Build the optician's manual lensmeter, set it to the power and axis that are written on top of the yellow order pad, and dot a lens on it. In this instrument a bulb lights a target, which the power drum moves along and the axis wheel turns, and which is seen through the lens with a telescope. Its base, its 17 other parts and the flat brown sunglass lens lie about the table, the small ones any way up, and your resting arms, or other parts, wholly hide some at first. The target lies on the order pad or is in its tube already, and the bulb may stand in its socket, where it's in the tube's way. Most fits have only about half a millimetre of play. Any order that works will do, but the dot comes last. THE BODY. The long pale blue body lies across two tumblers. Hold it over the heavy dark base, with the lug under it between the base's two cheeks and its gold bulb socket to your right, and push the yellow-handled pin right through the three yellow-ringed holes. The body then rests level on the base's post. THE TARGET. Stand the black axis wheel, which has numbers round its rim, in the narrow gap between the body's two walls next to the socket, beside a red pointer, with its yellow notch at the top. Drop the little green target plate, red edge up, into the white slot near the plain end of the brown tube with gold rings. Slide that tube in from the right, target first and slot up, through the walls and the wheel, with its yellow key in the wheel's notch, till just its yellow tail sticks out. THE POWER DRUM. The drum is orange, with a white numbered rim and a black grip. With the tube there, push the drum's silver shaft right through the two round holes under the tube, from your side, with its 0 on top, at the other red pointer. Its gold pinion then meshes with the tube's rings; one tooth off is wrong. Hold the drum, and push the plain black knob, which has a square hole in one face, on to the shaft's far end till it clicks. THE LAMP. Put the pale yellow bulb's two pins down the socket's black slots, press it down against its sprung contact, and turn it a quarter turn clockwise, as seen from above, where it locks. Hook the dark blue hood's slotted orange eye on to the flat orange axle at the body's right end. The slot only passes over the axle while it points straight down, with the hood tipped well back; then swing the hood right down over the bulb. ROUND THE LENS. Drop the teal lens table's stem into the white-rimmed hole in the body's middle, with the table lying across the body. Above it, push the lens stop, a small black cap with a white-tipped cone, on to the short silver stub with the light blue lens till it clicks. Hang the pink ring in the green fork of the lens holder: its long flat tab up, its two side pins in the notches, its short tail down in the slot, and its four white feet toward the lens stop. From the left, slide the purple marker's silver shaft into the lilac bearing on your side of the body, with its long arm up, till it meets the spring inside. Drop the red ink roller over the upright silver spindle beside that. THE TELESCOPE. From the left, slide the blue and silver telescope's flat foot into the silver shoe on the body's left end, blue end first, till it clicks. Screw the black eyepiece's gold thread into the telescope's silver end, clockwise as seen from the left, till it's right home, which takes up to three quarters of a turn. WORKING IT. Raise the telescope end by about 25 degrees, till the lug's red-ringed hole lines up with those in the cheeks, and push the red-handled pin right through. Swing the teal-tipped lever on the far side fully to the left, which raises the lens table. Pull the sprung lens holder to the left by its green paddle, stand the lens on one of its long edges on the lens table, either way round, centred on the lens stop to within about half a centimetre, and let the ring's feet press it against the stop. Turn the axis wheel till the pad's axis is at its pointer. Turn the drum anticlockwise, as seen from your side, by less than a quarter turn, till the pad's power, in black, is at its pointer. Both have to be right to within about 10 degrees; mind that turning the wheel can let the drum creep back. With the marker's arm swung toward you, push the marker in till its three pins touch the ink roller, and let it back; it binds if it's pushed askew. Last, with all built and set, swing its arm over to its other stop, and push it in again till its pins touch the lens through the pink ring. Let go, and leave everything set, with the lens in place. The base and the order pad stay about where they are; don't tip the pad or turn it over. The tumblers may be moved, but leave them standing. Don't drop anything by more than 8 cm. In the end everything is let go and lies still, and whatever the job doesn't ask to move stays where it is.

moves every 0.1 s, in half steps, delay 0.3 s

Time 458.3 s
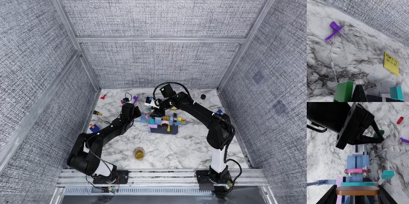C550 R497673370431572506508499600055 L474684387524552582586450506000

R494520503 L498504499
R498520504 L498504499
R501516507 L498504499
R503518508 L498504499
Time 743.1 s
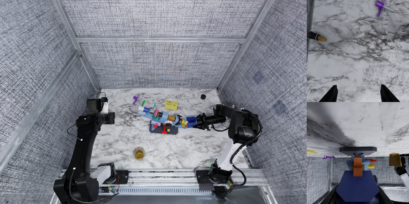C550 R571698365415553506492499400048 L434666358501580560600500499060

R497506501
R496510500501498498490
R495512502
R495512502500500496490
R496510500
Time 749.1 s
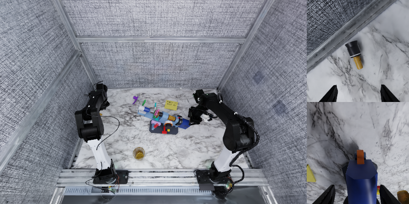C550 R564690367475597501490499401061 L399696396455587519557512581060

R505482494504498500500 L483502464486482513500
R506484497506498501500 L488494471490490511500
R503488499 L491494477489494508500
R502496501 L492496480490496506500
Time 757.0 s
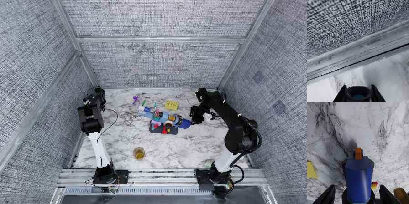C550 R566686365475597501491499400061 L386708394443582506533516593034

L592376510588510521490
L591380502588508517490
L594378497588508508490
L596374494591506502490
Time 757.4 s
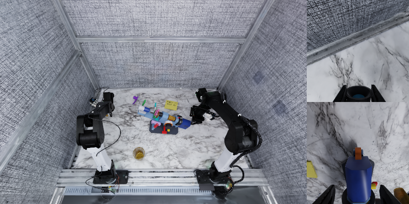C550 R566686365475597501491499400061 L404694389437568537545493589034

L598374490591506494490
L600376485590504488490
L599378479587504480490
L599378475585504475490
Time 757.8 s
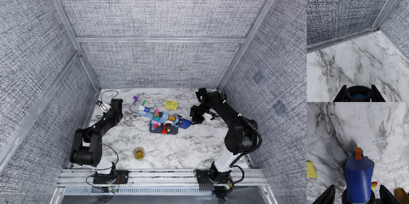C550 R566686365475597501491499400061 L421681385440548564554466577034

L597382469581504466490
L595386466578504462490
L582400468568502461490
L569416471558500463490
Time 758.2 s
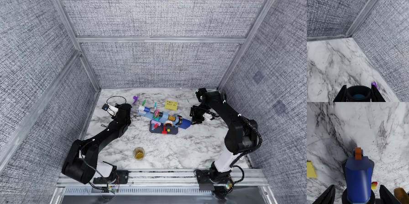C550 R566686365475597501491499400061 L440667382449525582556438554034

L546440477543498470490
L532460483531496475490
L521480491520496483490
L521492495513496489490
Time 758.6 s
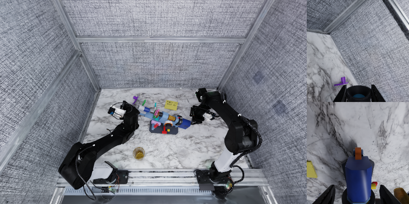C550 R566686365475597501491499400061 L455655378456508589548418531034

L522498498509498491490
L520496497509498491490
L514490498509500491490
L511488501509500491490
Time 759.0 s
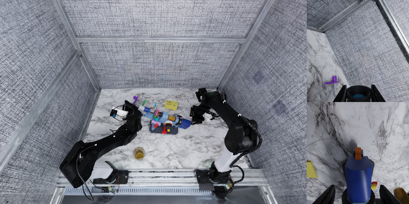C550 R566686365475597501491499400061 L458653376455504589543414526034

L508488502508500493490
L508488502508502493490
L510488503508502493490
L510488503508502493490
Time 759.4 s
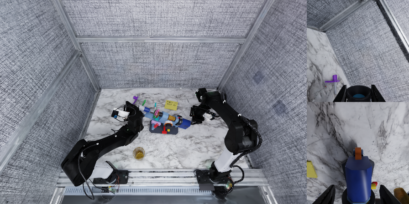C550 R566686365475597501491499400061 L459654375454504589543413526034

L510490503507502495490
L506492501505502496490
L504492502
L502494501
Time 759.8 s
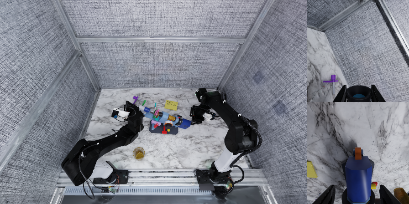C550 R566686365475597501491499400061 L459654375454503589541412524034

L502494501
L502494501
L502496501
hold
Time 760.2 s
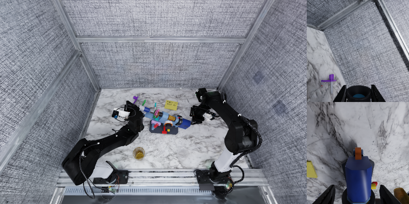C550 R566686365475597501491499400061 L460653376454502589540411523034

hold
hold
L501498498
L504496497
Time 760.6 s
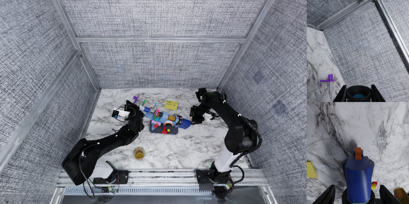C550 R566686365475597501491499400061 L460653376454502589540411522034

L505494498499500502490
L505496498
L502496496497500505490
L502498496497500505490
L502498496496500507490
L502498496496500507490
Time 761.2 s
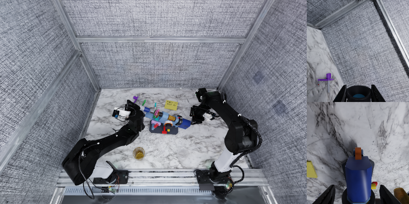C550 R566686365475597501491499400061 L461651376455501590540411521034

L499498497497498505490
L497498496497498505490
L496498498
L496500498497498505490
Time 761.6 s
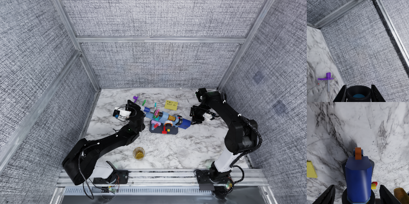C550 R566686365475597501491499400061 L462651376456501590541411521034

L496500498
hold
hold
hold
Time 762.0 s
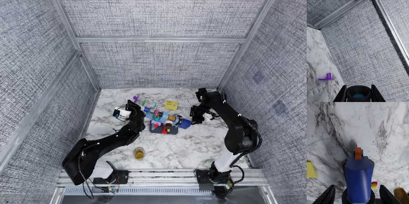C550 R566686365475597501491499400061 L462651375456501590542412522034

hold
L501500498
L503500499
L504502500
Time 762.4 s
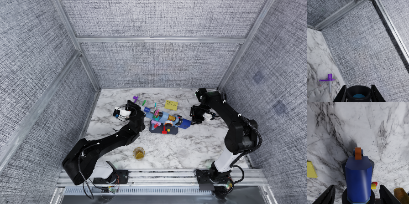C550 R566686365475597501491499400061 L462651375455501589543412523034

L504502500
L506504501
L509504500
L509506500
L511506501
L510508503
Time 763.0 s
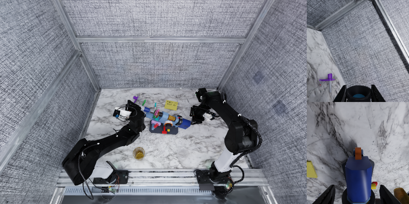C550 R566686365475597501491499400061 L462651375455501589543412523034

L512508504
L512510504
L512510504
L509510505
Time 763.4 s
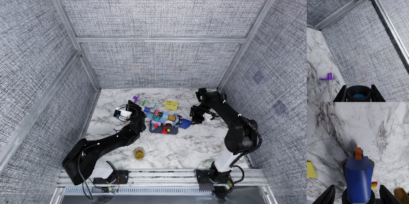C550 R566686365475597501491499400061 L463651374455501590543412522034

L507508504
L506506505
L506506505
L506506505
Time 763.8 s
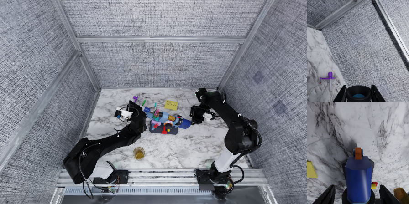C550 R566686365475597501491499400061 L464651374455501589543413523034

L505504503
hold
hold
hold
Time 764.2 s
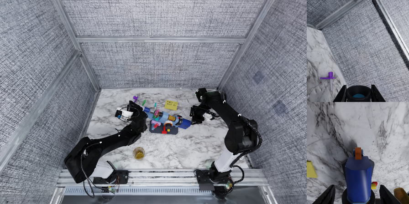C550 R566686365475597501491499400061 L465652375455501589543413523034

hold
hold
L504502500
L509504500
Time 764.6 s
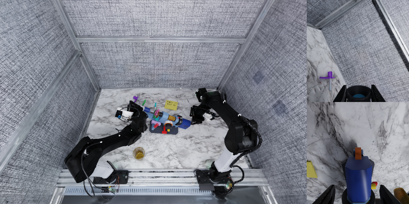C550 R566686365475597501491499400061 L465652375455501590543412522034

L513506500
L514506498
L513504498
L510504498
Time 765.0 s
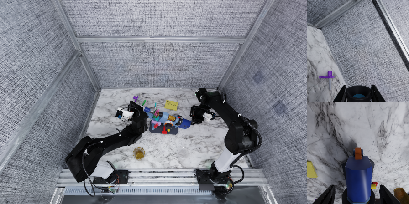C550 R566686365475597501491499400061 L466653375455501590543412522034

L510504498
L510504498
L507502499
hold
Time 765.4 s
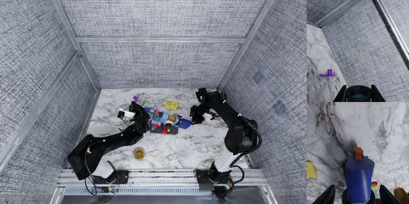C550 R566686365475597501491499400061 L468653375455501590543412522034

hold
hold
L502500501500500500516
L503500499500500500515
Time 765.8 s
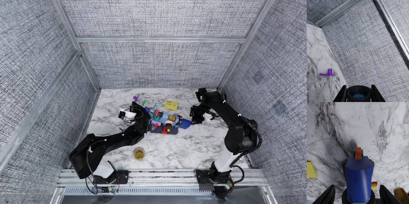C550 R566686365475597501491499400061 L469654375455501589542412523034

L502500501500500500512
hold
L498506499
L498504499
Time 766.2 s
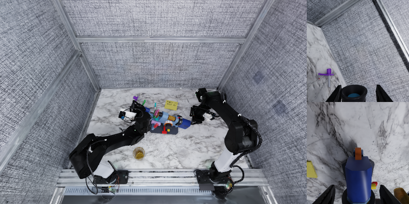C550 R566686365475597501491499400061 L469653375455501589542412522048

L498504499
L498504499
L506504485
L513504471
L522504453
L523502440
L510474446492504511500
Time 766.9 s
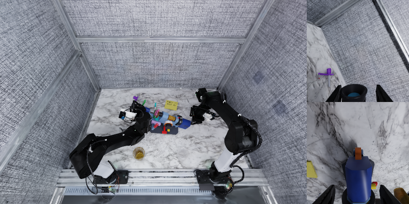C550 R566686365475597501491499400061 L470653374455501589542412522048

L495446457484510521500
L478452482468520535500
L476468499453532547500
L480504508443536549500
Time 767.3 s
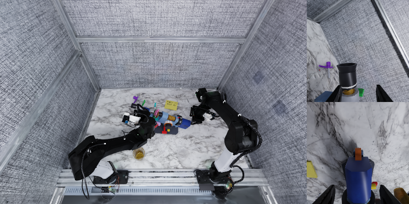C550 R566686365475597501491499400061 L476651366459501591543412520048

L486532510439536547500
L495544506443534540500
L496542503448532531500
L495532497454528523500
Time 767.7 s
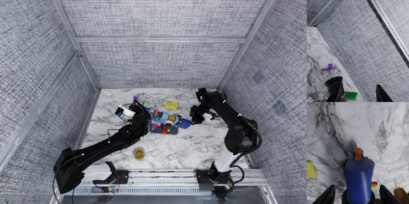C550 R566686365475597501491499400061 L472641366469509595556421526048

L491520495458524516500
L491516495460522513500
L489514494460520511500
L492518494461520509500
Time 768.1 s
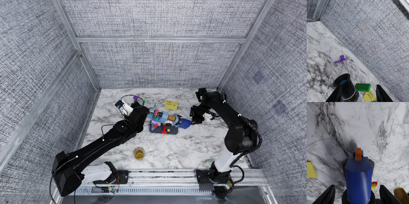C550 R566686365475597501491499400061 L472645368479528594569437534048

L494524495461520509500
L492526494461520506500
L492522494461518505500
L493518492461518502500
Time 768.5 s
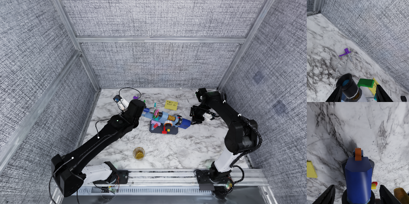C550 R566686365475597501491499400061 L470644369486542590573444538048

L496516491462518500500
L494518490462518498500
L493518487462516498500
L495518488463514497500
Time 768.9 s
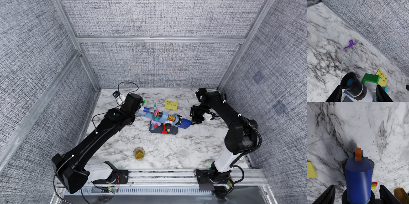C550 R566686365475597501491499400061 L469645370491556582576451542048

L496516487466514496500
L496514487468512492500
L494514486470512493500
L496510487471512491500
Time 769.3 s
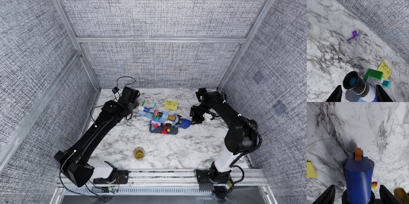C550 R566686365475597501491499400061 L468646371497569573577455545048

L496510487471510491500
L497510485479508493500
L498510483486508497500
L498510483491506500500
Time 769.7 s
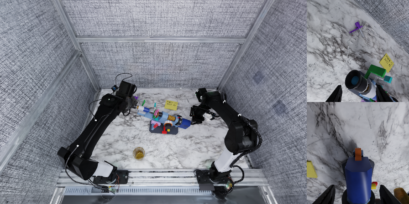C550 R566686365475597501491499400061 L468647371503578563577458548048

L498504487494504499500
L496502491
L495502493
L494500495
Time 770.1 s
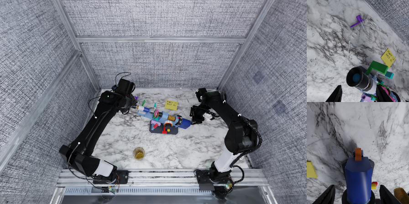C550 R566686365475597501491499400061 L468648370506581558577459549048

L497498496
L499498497
L499496497
L498496499
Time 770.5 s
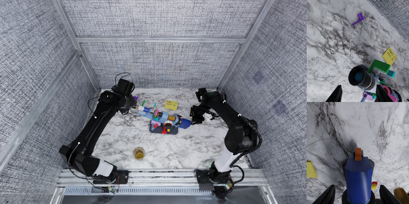C550 R566686365475597501491499400061 L467648370507582556577460549048

L498496499
L498496499
L498496499
L500496500
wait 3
L499498502495500497500
L497500501489502494500
L496502503482502491500
L501514503475504492500
L504524502472506490500
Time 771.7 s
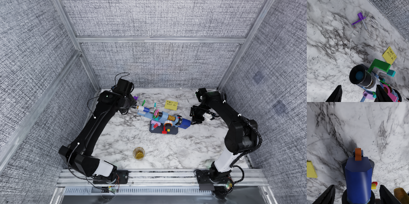C550 R566686365475597501491499400061 L467647369508582556577459549048

L506526497472508490500
L504524493471506487500
L505520494471506487500
L505522496471506487500
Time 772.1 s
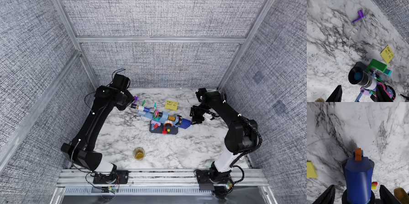C550 R566686365475597501491499400061 L466646371512585551575458552048

L505524494470506484500
L505524491468506483500
L506522492469504482500
L506520492468504479500
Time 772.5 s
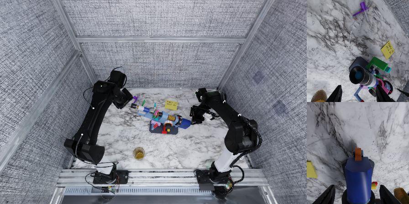C550 R566686365475597501491499400061 L464645371518589542572459555048

L506522492465504477500
L506522492463502472500
L507522490460502468500
L509526487461496455500
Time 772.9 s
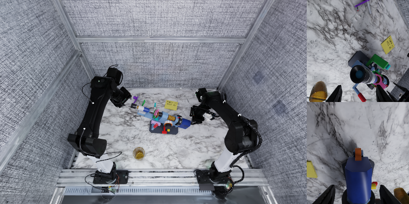C550 R566686365475597501491499400061 L463646372526591533569458560048

L512522486469498464500
L516518486477500475500
L522518489483504485500
L519520490485504490500
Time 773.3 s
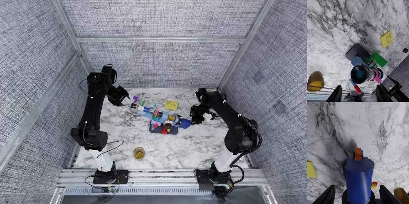C550 R566686365475597501491499400061 L462647373539589523560456567048

L516522490486504493500
L514522491485504494500
L511522492487502495500
L509518496488502496500
